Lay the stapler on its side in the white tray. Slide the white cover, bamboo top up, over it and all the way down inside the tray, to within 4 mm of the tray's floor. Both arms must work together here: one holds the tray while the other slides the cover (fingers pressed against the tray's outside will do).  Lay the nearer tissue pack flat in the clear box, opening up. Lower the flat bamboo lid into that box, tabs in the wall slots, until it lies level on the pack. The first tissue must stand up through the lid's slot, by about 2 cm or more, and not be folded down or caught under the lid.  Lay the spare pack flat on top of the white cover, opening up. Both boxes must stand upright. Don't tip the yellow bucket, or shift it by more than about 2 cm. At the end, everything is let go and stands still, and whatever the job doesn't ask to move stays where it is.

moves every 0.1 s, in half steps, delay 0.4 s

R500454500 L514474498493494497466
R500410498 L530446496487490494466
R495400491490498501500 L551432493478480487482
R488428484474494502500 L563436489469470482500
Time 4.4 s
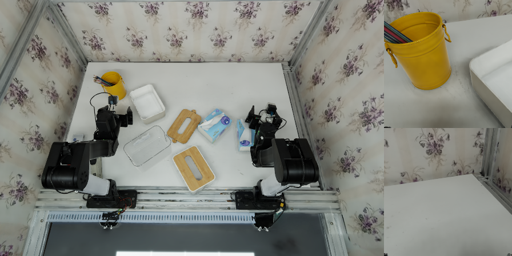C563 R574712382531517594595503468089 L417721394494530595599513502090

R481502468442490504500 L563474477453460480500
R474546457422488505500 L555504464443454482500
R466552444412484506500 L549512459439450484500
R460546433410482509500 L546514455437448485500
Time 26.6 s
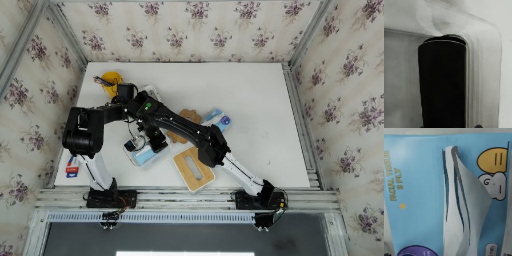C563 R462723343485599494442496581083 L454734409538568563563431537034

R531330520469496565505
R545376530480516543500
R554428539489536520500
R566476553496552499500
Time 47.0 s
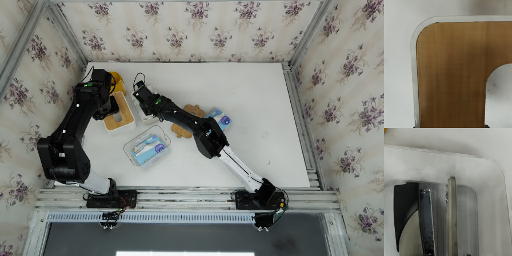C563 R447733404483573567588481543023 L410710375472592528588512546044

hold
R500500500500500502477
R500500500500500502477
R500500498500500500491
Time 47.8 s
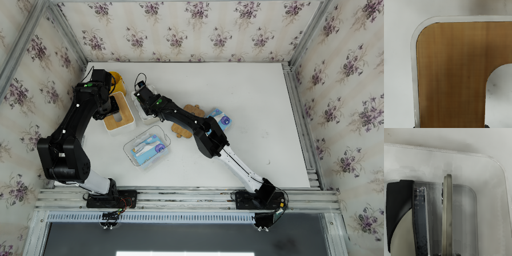C563 R447734405483573567588481543008 L410710375472592528588512546044

R505500491
R506500487
R506500485
R508500483
R508500485
R510500486
R508498489
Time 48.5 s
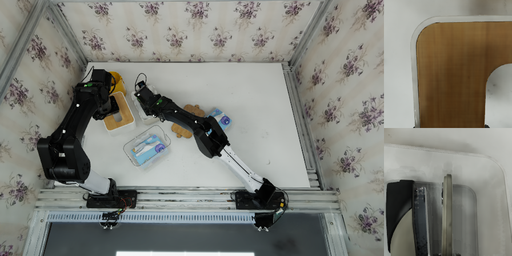C563 R447734405483572567589482543008 L410710375472592528588512546044

R508500489
R508500489
R508498489
R509498491
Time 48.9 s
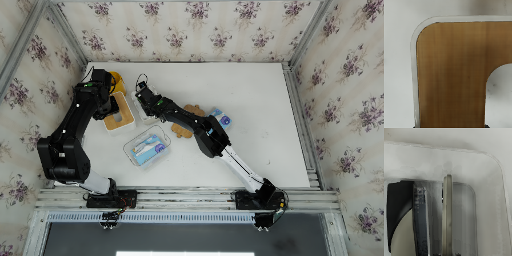C563 R448734404482572567589482542008 L410710375472592528588512546044

R507498493
R505498493
R505498495
R503498495
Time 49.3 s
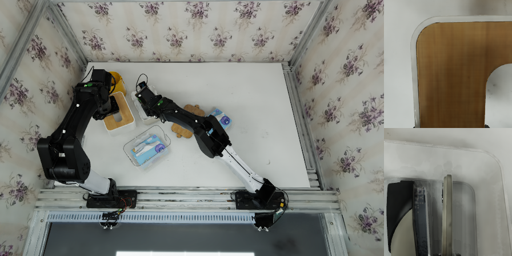C563 R448734404482572567589483542008 L410710375472592528588512546044

R502498498
hold
hold
hold
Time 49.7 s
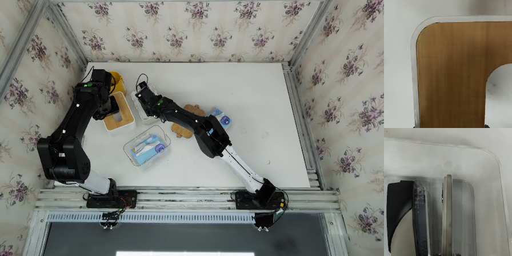C563 R448734403483573566589483542008 L410710375472592528588512546044

R500498500502498500515
R500498500502498500515
R498498500502500500513
R487482508505500509500
R487482508505500509500
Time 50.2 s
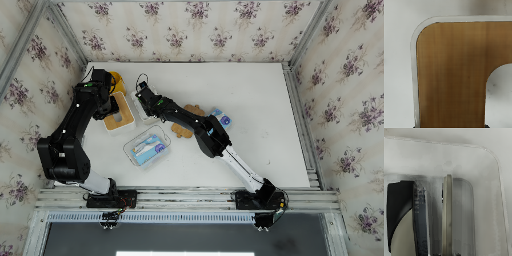C563 R449734403484574566589482542010 L410710375472592528588512546044

R487482508505500509500
R486462502505500509500
R486440498508500511500
R488406490514498514500
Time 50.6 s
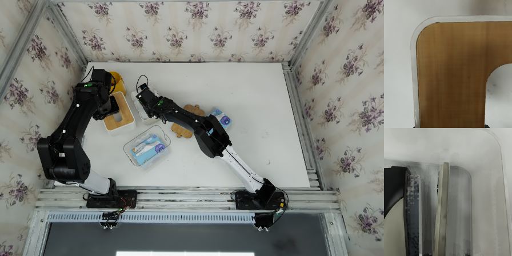C563 R451736402486575564588479543022 L410710375472592528588512546044

R493378481520498515500
R499380490516474516500
R499396508510450517500
R505426523502430514500
R515452534495420511500
R525476531496414513500
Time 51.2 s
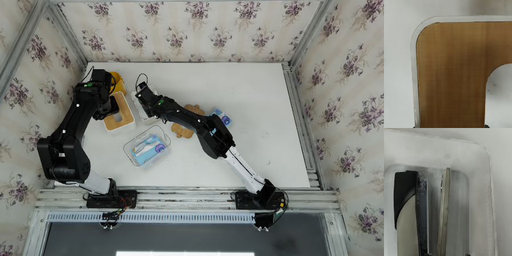C563 R451724398481572567587480546022 L410710375472592528588512546044

R520482513496408515500
R516490496499404520500
R516498484499402524500
R525524480501404534500 L528498528
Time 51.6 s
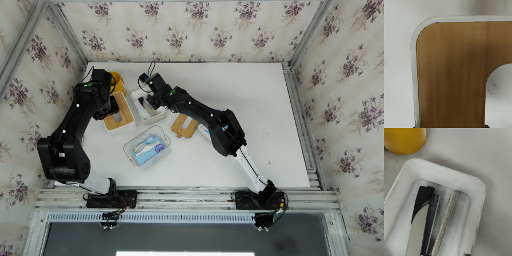C563 R456715401457572555569486571022 L410710375472592528588512546044

R540554482498410543500 L558498554
R551588479493414549500 L580496580
R555604474490418556500 L591500588
R525596464491434550500 L582502581498492502490
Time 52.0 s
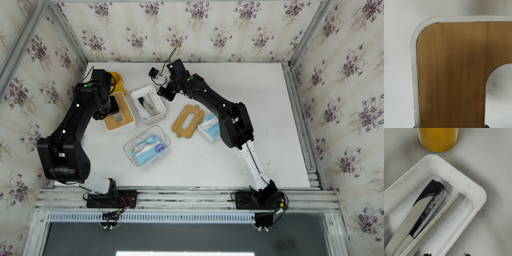C563 R464711403431566531534491594022 L410710375472592528588512547044

R498572458494450541500 L577502576499490504490
R474536457498468529500 L573506570497490505490
R458518460501478522500 L572512565497492505490
R463520469498486514500 L544526540495492505490
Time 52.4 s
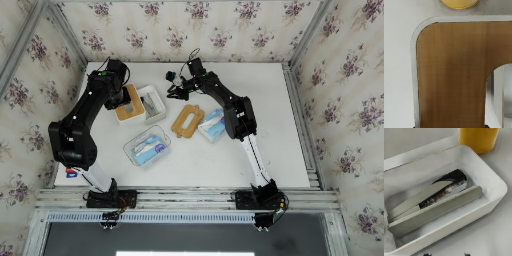C563 R476725403413550502502499600022 L425709389474592530590511543044

R472528476495490509500 L518536516495492507490
R486518488493494507500 L499536496493492507490
R495518495493498505500 L493532497495494507490
R499520494490498503500 L496528499497494507490
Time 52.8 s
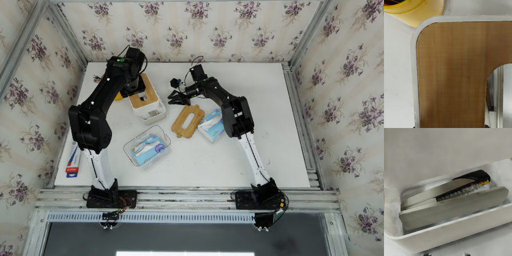C563 R473729398409541492490497599022 L438710402475591532589509544044

R501522494488498504500 L496526501497496507490
R501522492488498504500 L498520502499496504490
R501520492488498504500 L499518504499496504490
R501522492490498501500 L498518502499496504490
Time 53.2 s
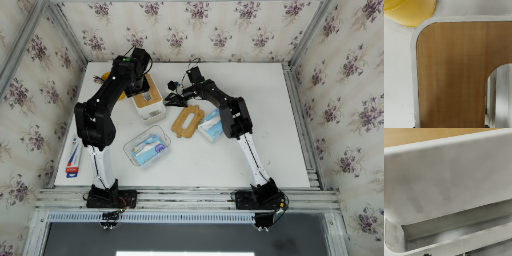C563 R471729398409540492489495599022 L439712401474592529589511545044

R501520496492498501500 L498516502499496504490
R504520497494498501500 L498516502
R502512500 L498514502
L498510500
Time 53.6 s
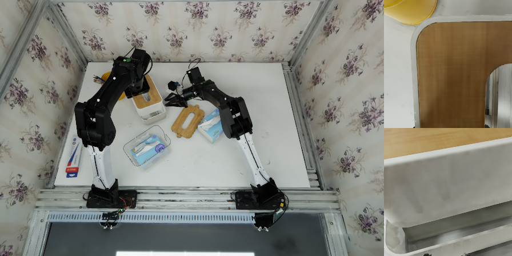C563 R471729397408538490488497599022 L439713401473592529588511545044

R503492504
R501490504
R501492504
R500492502
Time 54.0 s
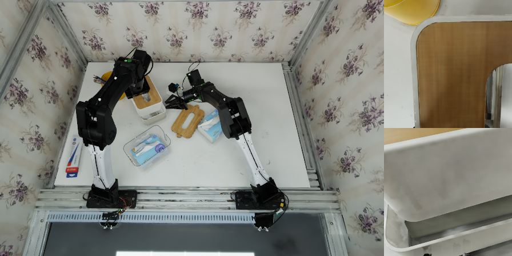C563 R471732396408538488487500599022 L438715402471592528587513547044

R500494502
hold
hold
hold
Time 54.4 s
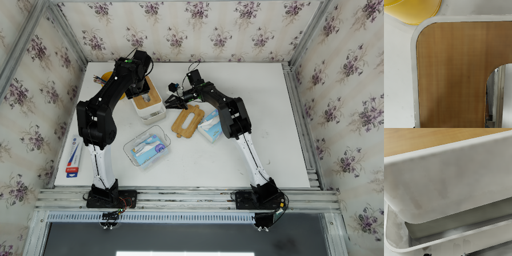C563 R471731397408537488487500599022 L438715402471592528587513547044

hold
R496496499502500500477 L500512500
R492498497502500500477 L498526502
R494498499502500500492 L498536500
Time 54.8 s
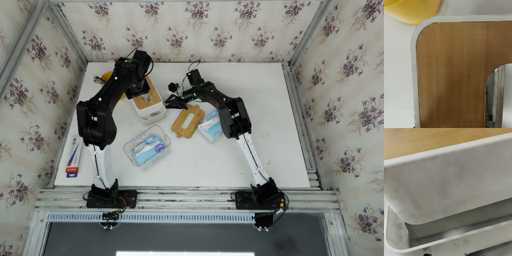C563 R471731396408538488487500599022 L438715402471592528587513547044

R496496501 L501534504
R496498501 L503518506
R496496501 L502514498
R496496501 L507514495
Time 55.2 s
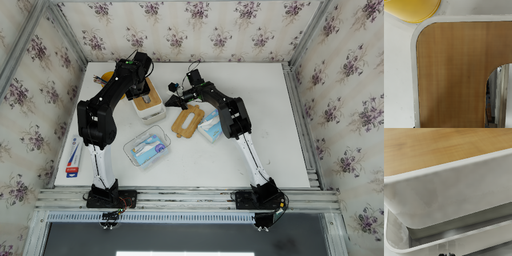C563 R471731396408538488487500599000 L437719401471592527587514547044

R496498501 L513514492
R494498499 L519512489
R492498497 L522512487
R489498495 L528512484
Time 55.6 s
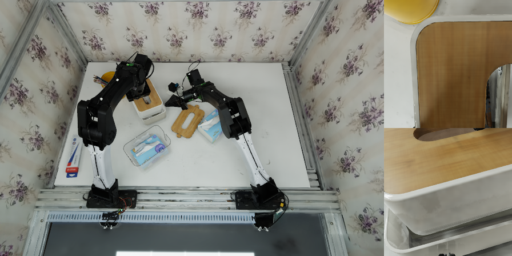C563 R471731396408538488487500599000 L438719402471591529587513547044

R487498496 L532512481
R491500495 L526510482495500497490
R493500497 L516510486493500497490
R495502497 L512508486493500495490
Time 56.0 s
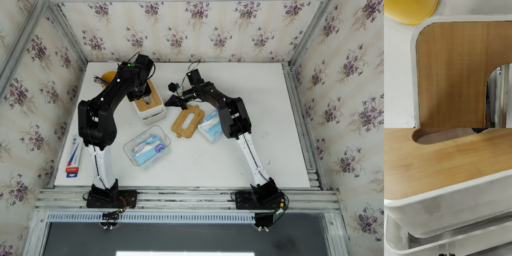C563 R470731397408537488487499599000 L439719402469590530587514547044

R495502497 L512508486493502495490
R495502497 L512508488493502495490
R495502497 L512508488493502495490
R497502496 L512508488493502495490
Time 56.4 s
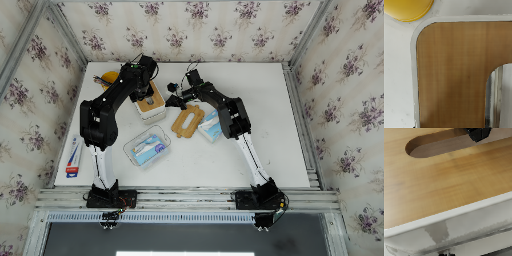C563 R469731396408537488487499599000 L441720401469590531587514548044

R497502496 L510508488493502497490
R497500494 L510508488493502497490
R497496494 L509508491495502497490
R497494494 L509506493
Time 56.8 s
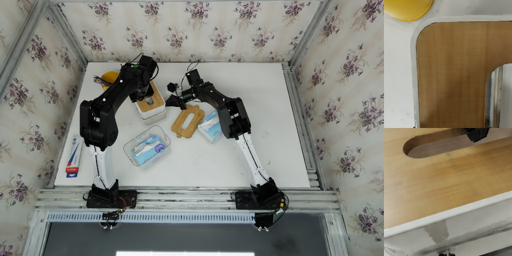C563 R469731397408537489487499599000 L441720401469590530587514548044

R495492497 L509508493
R495490497 L509506493
R495490497 L509506493
R497490496 L507506493
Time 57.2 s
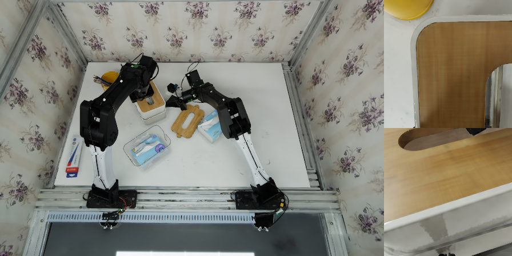C563 R470733397408538489488500599000 L441720401469590530586513549044

R497490496 L507506493
R497490496 L507506495
R497492496 L507506495
R497492496 L507506495
R497492496 L505506495
R498492498 L505506495
R498494498 L505506495
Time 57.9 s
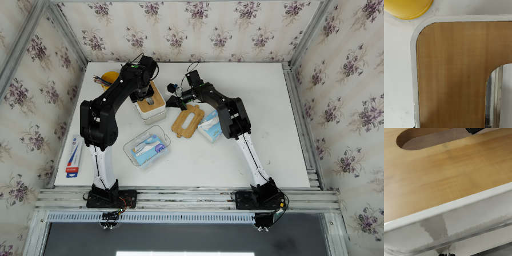C563 R470732397408539489488500599000 L441720401469590530586513548044

R496494499 L506504497
R498494498 L506504497
R498494498 L504504497
R498496500 L501498506
L495488523510498503490
R501504504 L494484529513498504490
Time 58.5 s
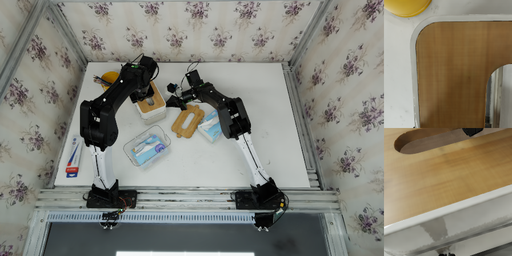C563 R470732396408539489488500599000 L442721399471592527587514547044

R501502504 L494484527513498504490
R501502504 L494484527512498502490
R501504504 L496482527514498502490
R501504504 L495482525514498502490
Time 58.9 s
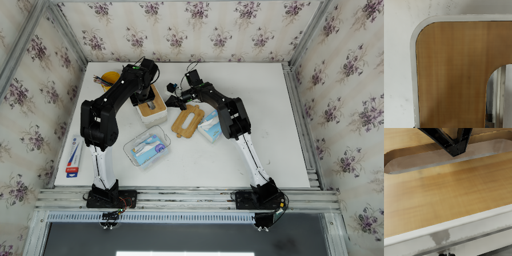C563 R469731396408538488487500599000 L442722396472593523588515546044

R501502504 L495484525512498502490
R501504504 L497484523512498500490
R502504502 L499486520512496500490
R502506500 L498490516510496499490
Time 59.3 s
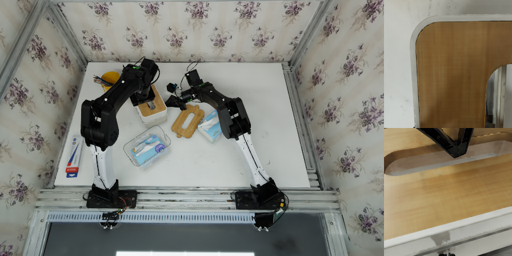C563 R469731396408538488487500599000 L442722396471593523588516545044

R502508500 L500492514508496499490
R504508499 L500492514508496499490
R504508497 L500492514508496497490
R502508498 L499494510506496497490
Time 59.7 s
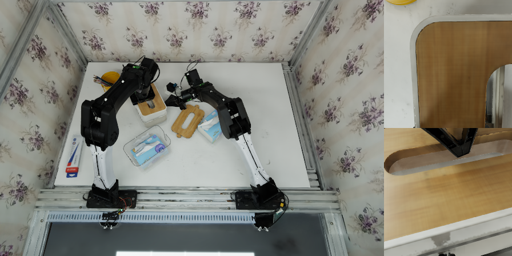C563 R469730396408538489487498599000 L442722398470592525588516545044

R502508498 L501494508506496497490
R501508496 L501496506
R501508496 L501496506
R501508496 L501496504
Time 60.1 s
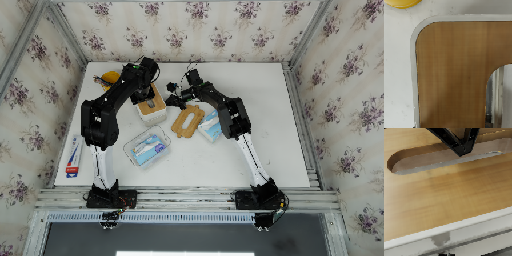C563 R469730397408537489488498599000 L442721398470592526588516546044

R499508496 L501496504
R499508496 L500496502
R499508496
R499506496
R497510494 L502504500501500496490
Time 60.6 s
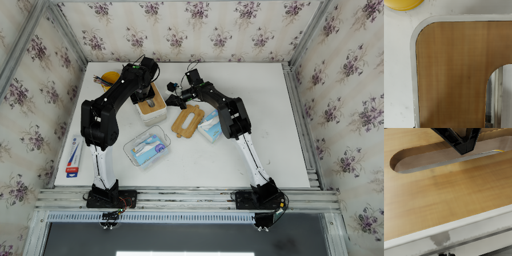C563 R469730397408538490488498599000 L442721399470591527587515547044

R497514494 L502510498501500494490
R495514495 L502516498499502492490
R495514493 L501520496499502490490
R493514493 L503524493498504488490
R493514491 L503530492496504488490
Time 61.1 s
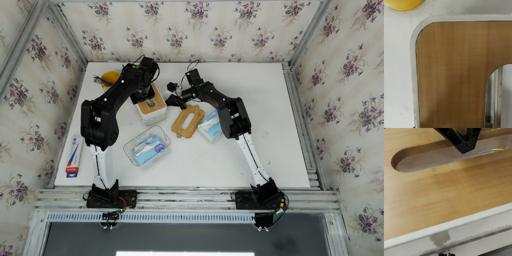C563 R469730397408538490488498599000 L442721399470591527587514547044

R493512491 L503532492496506488490
R493512491 L503532490494506489490
R493512491 L503534490495506491490
R492512489 L501532490493506491490
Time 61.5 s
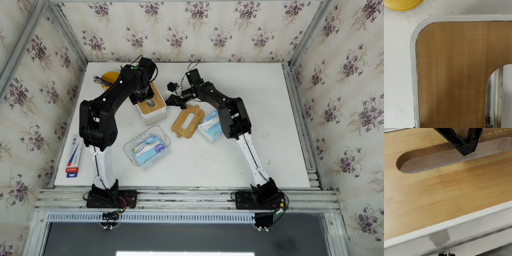C563 R469731397408538490488498599000 L441723400474592528587510549044

R492512489 L501532490493506491490
R492510489 L499534490493506491490
R493508491 L500530488493508493490
R493506491 L504524487493508497490
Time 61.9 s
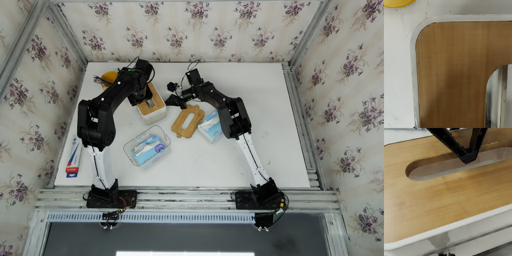C563 R469731397408538491489497599000 L440726401478593528587506549044

R495506493 L504520485494508499490
R495506493 L506518485494508499490
R495506493 L506518485494508499490
R495506493 L506516485492506499490
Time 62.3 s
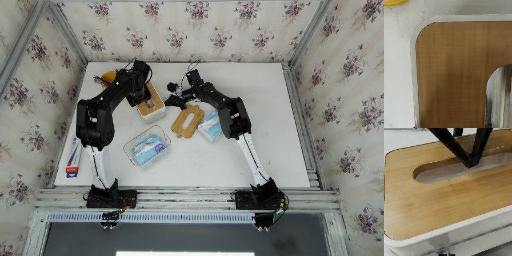C563 R469731397408538490489498599000 L440729402481594528587503550044

R495506493 L506512483492506499490
R495506495 L506510483492506499490
R495506495 L506510483492506499490
R497506494 L504508485492504499490
